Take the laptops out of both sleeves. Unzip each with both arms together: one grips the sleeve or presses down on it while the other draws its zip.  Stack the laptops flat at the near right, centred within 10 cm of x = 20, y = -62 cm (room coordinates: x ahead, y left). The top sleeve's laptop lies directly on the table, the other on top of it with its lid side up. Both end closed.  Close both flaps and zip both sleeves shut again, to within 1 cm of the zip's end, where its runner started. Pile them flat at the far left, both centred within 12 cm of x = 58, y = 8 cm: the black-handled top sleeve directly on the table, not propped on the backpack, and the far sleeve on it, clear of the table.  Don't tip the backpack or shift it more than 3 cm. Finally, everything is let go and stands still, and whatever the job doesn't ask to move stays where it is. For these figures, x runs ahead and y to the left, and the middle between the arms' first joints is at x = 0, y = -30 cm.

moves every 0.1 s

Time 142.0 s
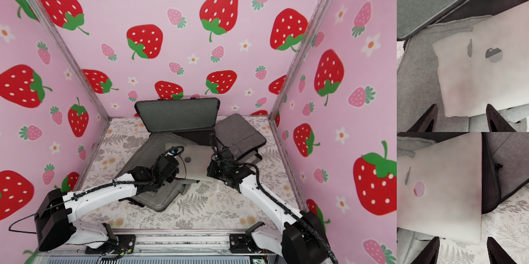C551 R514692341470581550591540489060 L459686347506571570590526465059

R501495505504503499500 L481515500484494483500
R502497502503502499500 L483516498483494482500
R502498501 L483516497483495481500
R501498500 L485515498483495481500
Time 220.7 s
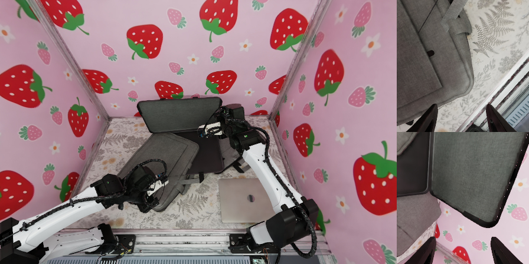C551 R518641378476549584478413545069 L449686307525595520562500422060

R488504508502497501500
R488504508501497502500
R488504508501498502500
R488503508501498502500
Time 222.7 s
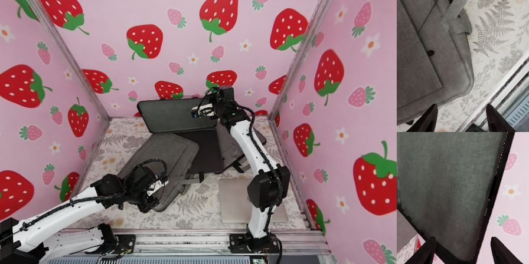C551 R509637404470544585480410539069 L449686307525595520562500422060

R503502521
R504504517
R504503516
R505503514
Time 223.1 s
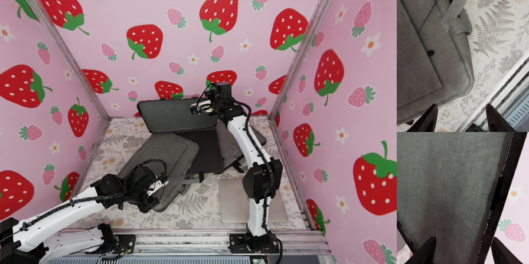C551 R508638409470544585480410540069 L449686307525595520562500422060

R506505509
R507505506
R507506504499500498500
R507508504
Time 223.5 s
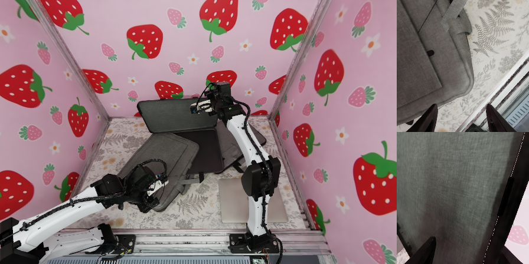C551 R508640411470545584480411540069 L449686307525595520562500422060

R507511505
R506512505498500497500
R506511505498500497500
R506507504
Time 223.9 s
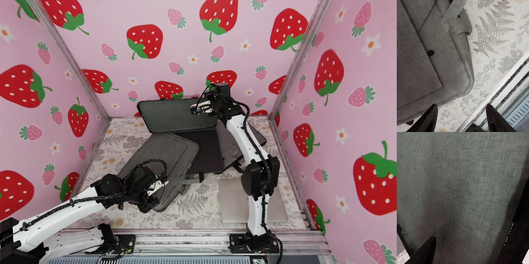C551 R508642412470546584479411541069 L449686307525595520562500422060

R507504503
R507501502
R507501502
R506501501
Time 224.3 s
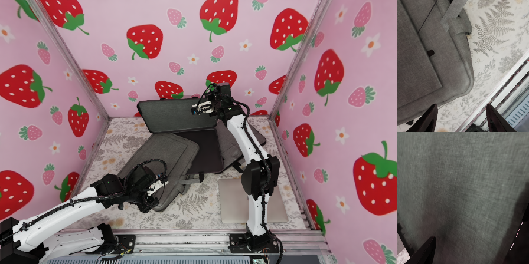C551 R509643413471546584478412541069 L449686307525595520562500422060

R504501501
hold
hold
hold
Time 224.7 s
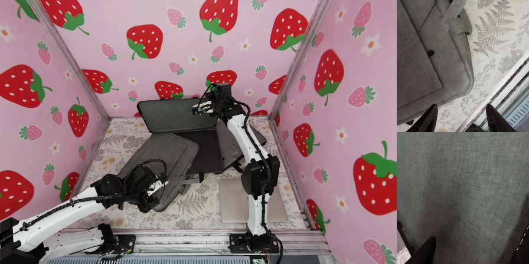C551 R510643413471547583477412542069 L449686307525595520562500422060

hold
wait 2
R502502485
R504505471
R505505463
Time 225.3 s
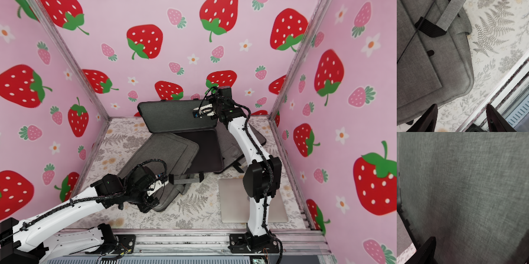C551 R511647411472549583477413543069 L449686307525595520562500422060

R505498458
R505498458
R503500461
R502503461502501501500
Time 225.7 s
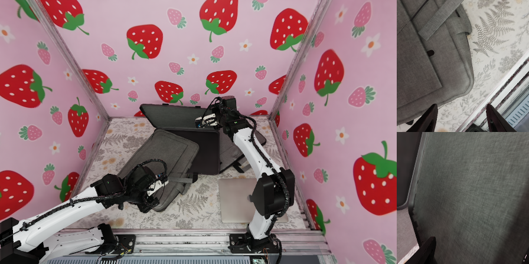C551 R513649397471550582476414544069 L449686307525595520562500422060

R503506461501501501500
R503508463
R505512463500502500500
R505515463
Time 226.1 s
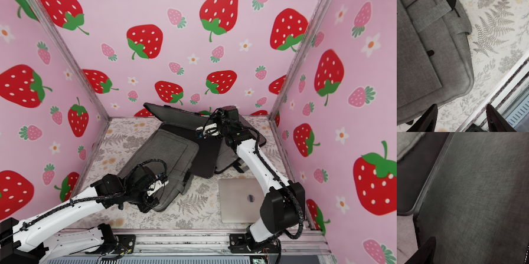C551 R514653385470551581475414545069 L449686307525595520562500422060

R505516466500503500500
R506519466
R506520466500503500500
R506520468
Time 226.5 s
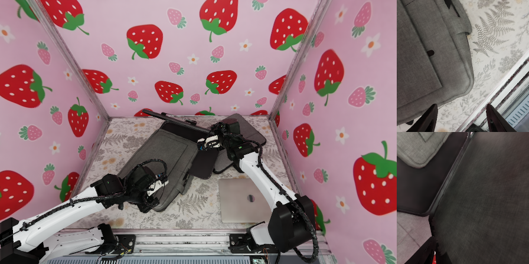C551 R515661374471554579474416548069 L449686307525595520562500422060

R505521469500502500500
R505523471
R504523473501502501500
R504525474500503501500
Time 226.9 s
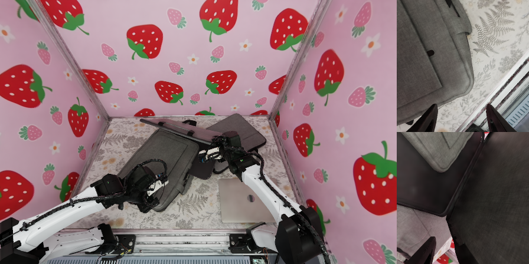C551 R517670365471556577473418550069 L449686307525595520562500422060

R503526476
R503525478501503501500
R504528479501502500500
R504529481
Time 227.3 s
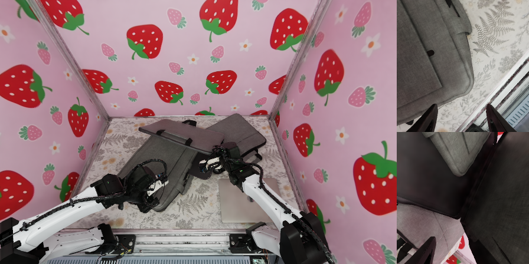C551 R517681357472559576473419552069 L449686307525595520562500422060

R503528483502502501500
R502531486501503501500
R502532490502503501500
R501530492502503501500
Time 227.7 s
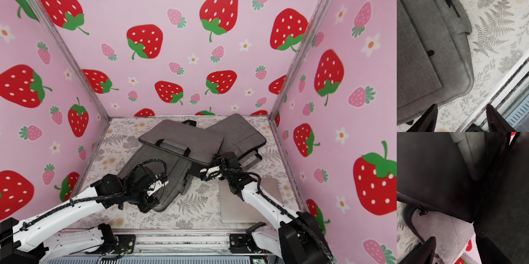C551 R518692353473561575472421554069 L449686307525595520562500422060

R506521483
R510509474502502501500
R516495474498502503500
R521488477494502503500
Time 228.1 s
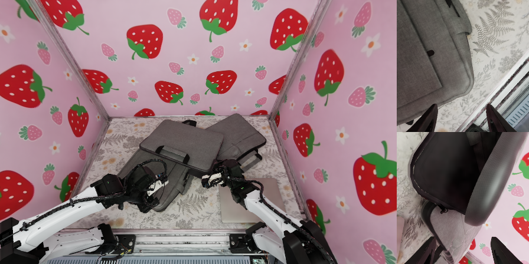C551 R521694347472560575473420554069 L449686307525595520562500422060

R522497484484502503500
R520503488477501504500
R515507491473499505500
R512511489471498506500
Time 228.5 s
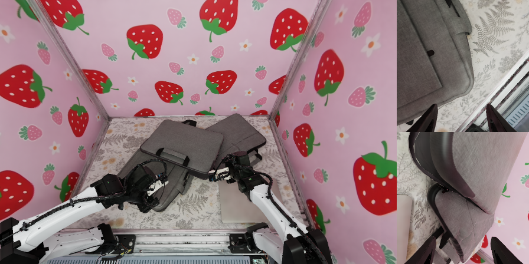C551 R528691348473571565480430569069 L449686307525595520562500422060

R509514489470497506500
R508513490471496507500
R506512495471496507500
R506511498471497507500
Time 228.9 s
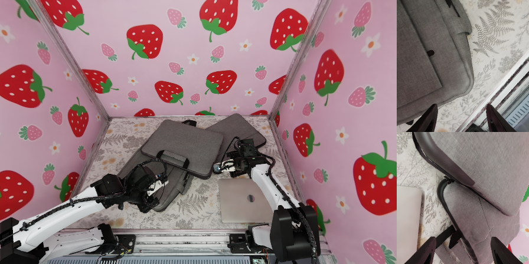C551 R533693352469584544484450585069 L449686307525595520562500422060

R503511503471497507500
R503511506471497508500
R501512511471497508500
R500511510473497507500
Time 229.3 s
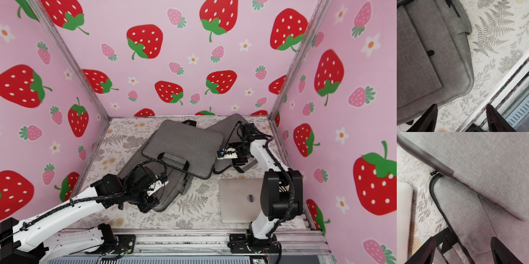C551 R536696363464590523486471595069 L449686307525595520562500422060

R497509504476498506500
R496506497479498505500
R496504494482499505500
R496504494484499504500
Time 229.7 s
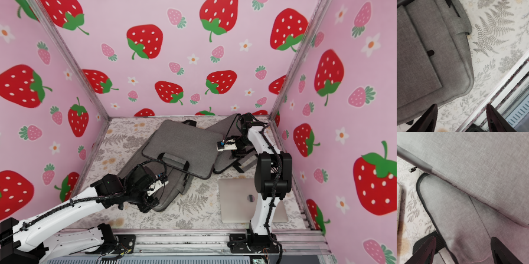C551 R536698370461591510486483598069 L449686307525595520562500422060

R497504492486499504500
R496504491487499503500
R497503490488499503500
R497502491489499503500
